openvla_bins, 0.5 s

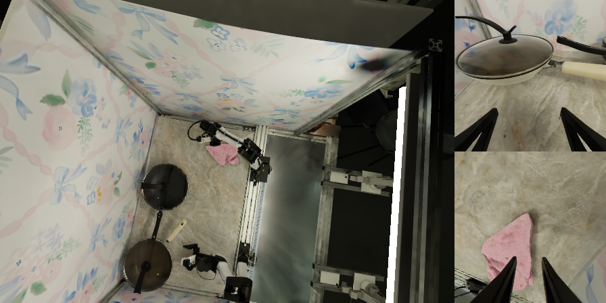R -88 -62 1334, -10 30 95, -9 -95 29, 40. L -271 655 1242, -94 -1 35, 7 -99 15, 93. Camera 1394, 0 -12 -99

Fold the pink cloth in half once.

135 122 131 121 147 117 111 128 128 128 128 128 128 255
